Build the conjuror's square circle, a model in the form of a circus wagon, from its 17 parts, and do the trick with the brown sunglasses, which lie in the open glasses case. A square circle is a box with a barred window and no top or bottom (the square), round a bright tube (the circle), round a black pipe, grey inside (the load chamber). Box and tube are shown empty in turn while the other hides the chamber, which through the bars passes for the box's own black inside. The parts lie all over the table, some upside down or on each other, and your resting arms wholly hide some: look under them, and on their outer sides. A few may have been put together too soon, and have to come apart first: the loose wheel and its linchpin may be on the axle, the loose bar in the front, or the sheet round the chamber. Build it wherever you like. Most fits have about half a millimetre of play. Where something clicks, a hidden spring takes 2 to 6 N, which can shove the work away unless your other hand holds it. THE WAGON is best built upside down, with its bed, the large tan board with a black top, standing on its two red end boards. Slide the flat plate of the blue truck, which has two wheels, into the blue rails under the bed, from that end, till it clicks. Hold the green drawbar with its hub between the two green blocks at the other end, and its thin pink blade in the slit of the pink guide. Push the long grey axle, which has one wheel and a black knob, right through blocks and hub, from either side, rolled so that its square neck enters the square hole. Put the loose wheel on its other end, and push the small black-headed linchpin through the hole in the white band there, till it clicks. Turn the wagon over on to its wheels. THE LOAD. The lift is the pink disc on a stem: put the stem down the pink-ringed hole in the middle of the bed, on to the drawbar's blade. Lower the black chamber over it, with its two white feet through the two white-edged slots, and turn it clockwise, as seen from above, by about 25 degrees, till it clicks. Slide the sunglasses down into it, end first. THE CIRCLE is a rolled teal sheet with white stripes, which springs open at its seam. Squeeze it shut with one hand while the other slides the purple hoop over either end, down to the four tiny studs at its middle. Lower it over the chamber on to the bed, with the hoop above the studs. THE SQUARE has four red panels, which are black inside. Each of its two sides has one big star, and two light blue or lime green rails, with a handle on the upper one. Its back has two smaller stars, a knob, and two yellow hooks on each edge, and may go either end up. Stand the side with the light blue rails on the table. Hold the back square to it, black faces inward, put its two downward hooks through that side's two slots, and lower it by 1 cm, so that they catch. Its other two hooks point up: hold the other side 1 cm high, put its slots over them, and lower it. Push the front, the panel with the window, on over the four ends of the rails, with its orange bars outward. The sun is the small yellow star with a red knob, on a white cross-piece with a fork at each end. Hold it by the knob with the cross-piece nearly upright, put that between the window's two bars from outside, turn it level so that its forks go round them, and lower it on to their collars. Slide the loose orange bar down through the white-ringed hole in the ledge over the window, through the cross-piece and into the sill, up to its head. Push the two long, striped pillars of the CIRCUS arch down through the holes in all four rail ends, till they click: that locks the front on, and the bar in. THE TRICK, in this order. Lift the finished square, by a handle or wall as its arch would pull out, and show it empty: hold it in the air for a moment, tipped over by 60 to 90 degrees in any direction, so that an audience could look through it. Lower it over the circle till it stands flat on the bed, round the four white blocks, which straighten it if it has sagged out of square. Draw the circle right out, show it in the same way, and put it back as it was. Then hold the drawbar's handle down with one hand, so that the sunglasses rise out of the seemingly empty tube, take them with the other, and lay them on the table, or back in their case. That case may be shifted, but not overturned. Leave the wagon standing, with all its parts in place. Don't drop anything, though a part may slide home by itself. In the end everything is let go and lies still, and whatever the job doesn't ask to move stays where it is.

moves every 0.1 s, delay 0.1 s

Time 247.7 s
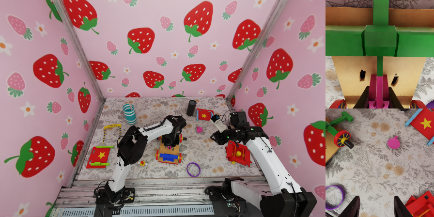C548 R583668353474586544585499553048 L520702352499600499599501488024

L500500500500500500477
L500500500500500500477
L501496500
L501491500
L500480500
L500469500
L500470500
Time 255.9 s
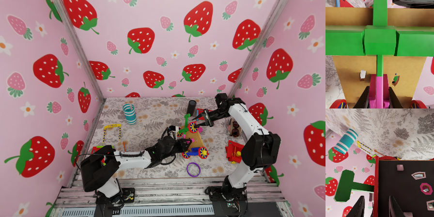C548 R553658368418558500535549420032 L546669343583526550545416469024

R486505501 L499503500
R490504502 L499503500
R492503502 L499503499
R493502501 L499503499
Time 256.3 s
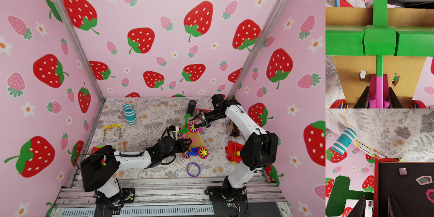C548 R549661368418557499535548420032 L546669343583526550545416469024

R493502501 L499503500
R493503501502500498500 L499503499
R494503501502500498500 L499502500
R496502501 L499502499
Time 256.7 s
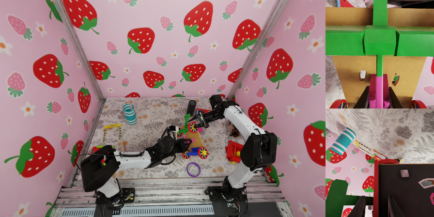C548 R547662368418557499535548420032 L546669343583526550545416469024

R498500501
hold
hold
hold
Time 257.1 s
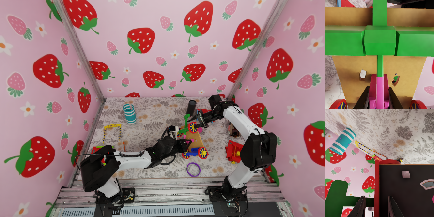C548 R547662368418558499535548420032 L546669343583527550546417469024

hold
hold
hold
hold
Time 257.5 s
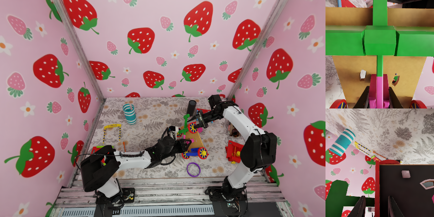C548 R546662368419559499536548420032 L546670343583527550546417469024

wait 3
R498502500
R497504500500500501500
R497504500
R499504499
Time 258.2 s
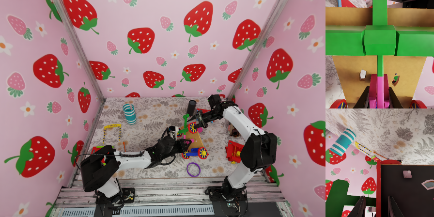C548 R546662368419559500536549421032 L546670343583527550546417469024

R500503499
R500503498
R500503498
R500503498
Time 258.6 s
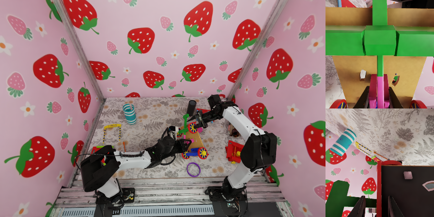C548 R546662368419559500536549421032 L546670343583527550546417469024

R500502498
hold
hold
hold
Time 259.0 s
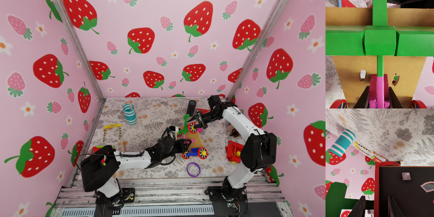C548 R546663368419559500536548420032 L546670343583527550546417469024

hold
R500499500500500501468
R500499500500500501468
R500499500500500501488
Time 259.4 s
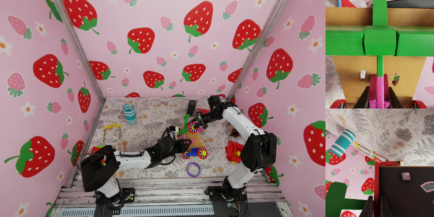C548 R546663368419559500536549420009 L546670343583527549546417469024

R500499500500500501495
R500499500500500501495
R500499500500500501495
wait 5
L501499501500500499530
L501499500500500499530
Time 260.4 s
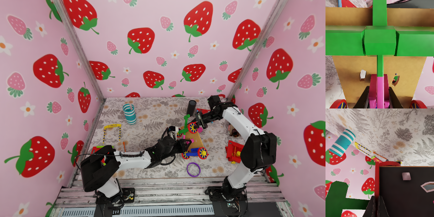C548 R546663368419558500535549420006 L546670343583527550546417469027

L500499500500500500525
R499497500 L499512500497500504500
R499497500 L499512500497500504500
R499497500 L499512500497500504500
R500497500 L496510497497500504500
R500497501 L492509496497500504500
R500497500 L486507492498500504500
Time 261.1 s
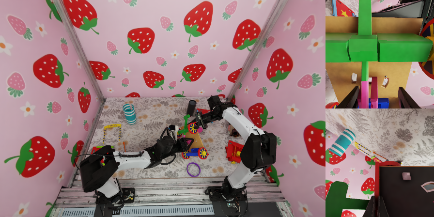C548 R546664368419558500536549421006 L546666343583523550543416467053

R499498500 L482507490498500503500
R500498501 L481507489498500503500
R500498501 L484509490498500503500
R500498501 L487513492497500505500
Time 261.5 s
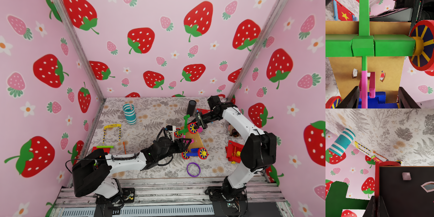C548 R546664368418558499535549420006 L542663341584521551541415467053

R500498501 L488520492496500506500
R500498501 L489522492495500507500
R500498501 L488523492495500507500
L488521492496500507500
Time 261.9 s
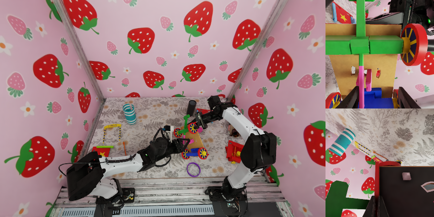C548 R546664368418558499535549420006 L539661339584520551540415466053

L491522493496500507500
L493523495496500507500
L495524496496500507500
L496524496496500507500
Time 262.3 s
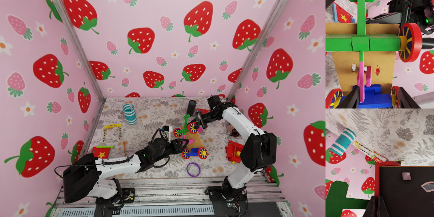C548 R545663368418558500535550421006 L538660338584519551540415466053

L496524497496500507500
L496523497496500506500
L496520497496500506500
L498514498497500504500
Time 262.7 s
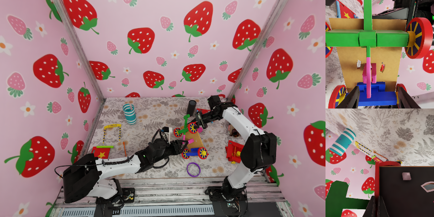C548 R545663368418558500535549421006 L537664338583524550544416468053

L499507499
L500503500
hold
hold
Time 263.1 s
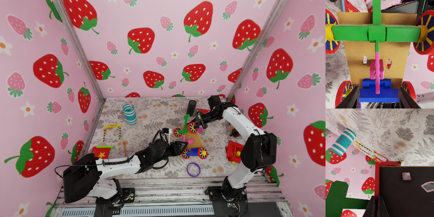C548 R546663368418558500535549421006 L537666337583526550545416469053

hold
R500500500503500496495 L485501503501501505500
R499500499506499491495 L471500505501501511500
R499500499508499489495 L462499505502502514500
R498501498509499487495 L458498505503504517500
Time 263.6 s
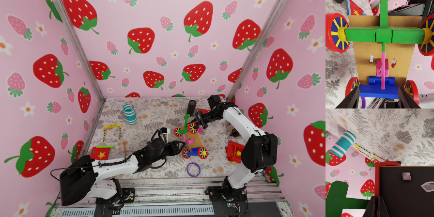C548 R546663368422562503538551423006 L530665339580531552551419470053

R499503498509499486495 L458504502503506520500
R500505499509500486495 L462506501502507521500
R500506500509500485495 L462502500502508520500
R501505501510500484495 L461498500503508520500
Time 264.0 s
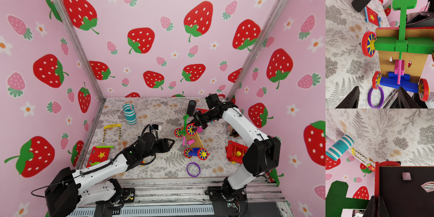C548 R545662366429570506545552427006 L518667342574543551563429469053

R501505503510500485495 L463498499503508519500
R502504504511500484495 L462499498502509519500
R502504504512501484495 L460499498502509520500
R502503505512501484495 L461499498502509518500
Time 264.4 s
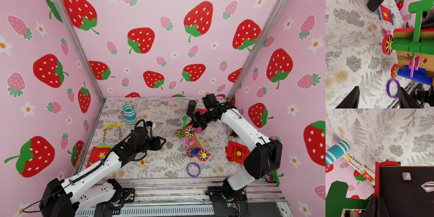C548 R544663365440579512554551433006 L503668344565558550576444467053

R503503506512501484495 L461497497502509518500
R504504508513501483495 L460497497502510519500
R504505508513501484495 L462496497502509518500
R504504508514501483495 L461496497502510518500
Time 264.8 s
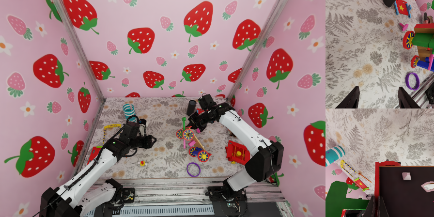C548 R544664364449585517560549437006 L491668346555567549583457465053

R504504509515501483495 L460498497502510519500
R505506510515501483495 L463498498502509517500
R505508511515501483495 L462498499501510518500
R506511511515502482495 L461498499501510518500
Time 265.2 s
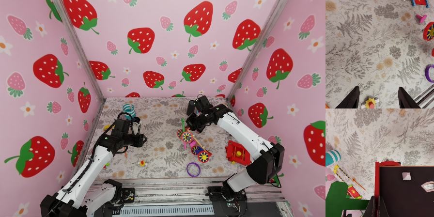C548 R543663363460588525567547443006 L478668347544576548588473462053

R506512511514502482495 L462497500501509518500
R506513510514502482495 L461497500502509518500
R507513511515502483495 L459497501502509519500
R508513512514502483495 L459497502502507518500
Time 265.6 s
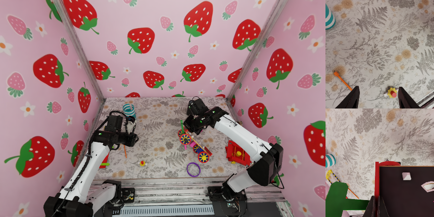C548 R542665363471590533573543447006 L465669348533582547590488458053

R508512512515502483495 L474496501502507513500
R508511513516502482495 L488495499501506508500
R508513512517501481495 L497494499501505504500
R508513512517502481495 L499493500501503502500
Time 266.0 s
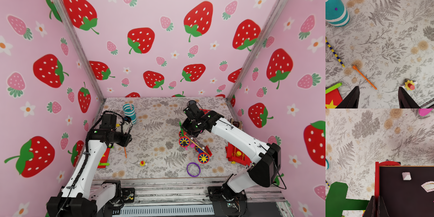C548 R542669362480590539578539451006 L457669349525585546589499455053

R509512513516502482495 L499493500502502501500
R510510514516502482495 L499492501
R510509515516502483495 L500493501
R510511514515502482495 L500495500
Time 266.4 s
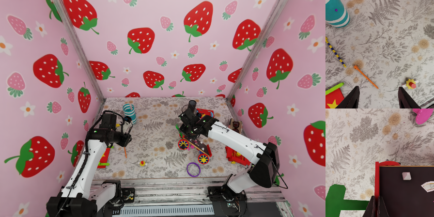C548 R541672362489588547583534455006 L457669349524586546588500453053

R510512513515502482495 L500498500
R510512513514502483495
R510513513513503483495
R510512513513503483495
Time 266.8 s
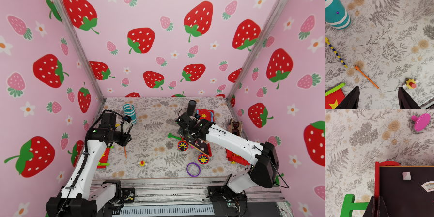C548 R541673361495585553585531458006 L457668349524585546588501452053

R510513513513503483495
R510514512512502483495
R511514512512502482495
R511513512512502482495
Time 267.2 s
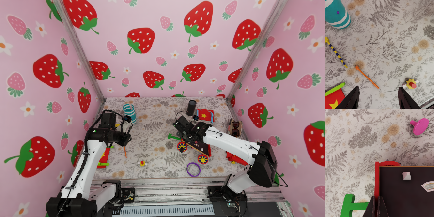C548 R540676362500582557587528460006 L457668349524585546588501453053

R511513511512502482495
R512513511512502482495
R512512511512502482495
R512512511513502482495
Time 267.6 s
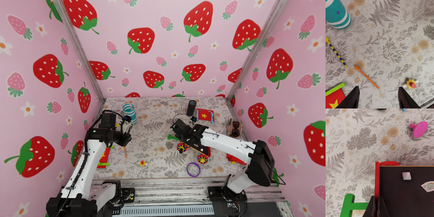C548 R540678362504580560589525461006 L457668349524585546588501453053

R512512510513502481495
R513512510513502481495
R513511510513502481495
R514510510513502481495
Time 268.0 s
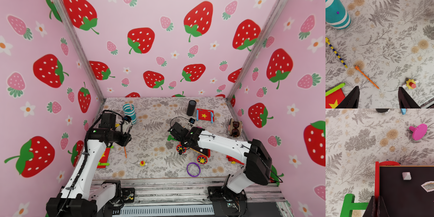C548 R539681362508577563590522463006 L457668349524585547588501453053

R514509509513502480495
R514509509513502480495
R514509509514502480495
R515509508514502480495
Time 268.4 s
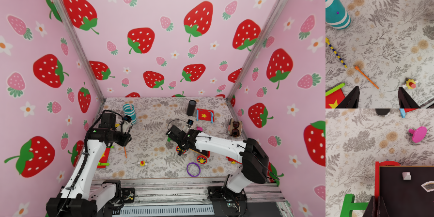C548 R539684362512573567591518464006 L457668349524585546588501452053

R515509508514503479495
R515508508514503479495
R515509508515502478495
R516508507515502478495
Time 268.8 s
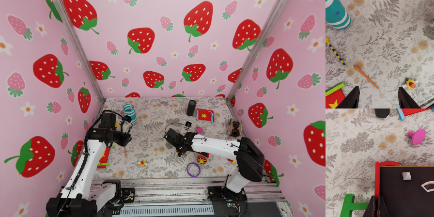C548 R539687362516569570592514464006 L457668349524585546588501452053

R516507506514502479495
R516506506514502479495
R516507506514502479495
R516506506514502479495
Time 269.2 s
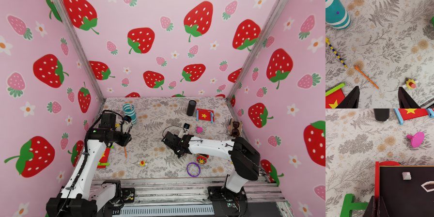C548 R538689362520565573593511465006 L457668349524585546588501452053

R516504505512502481495
R516501505511502483495
R516499505510502484495
R517499504510501484495
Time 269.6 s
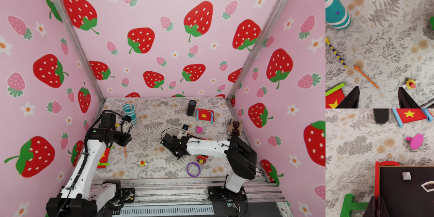C548 R538690363522562575593509465006 L457668349524585546588501452053

R517500504509501484495
R516498504509501485495
R512494505508501488495
R509489505508501491495
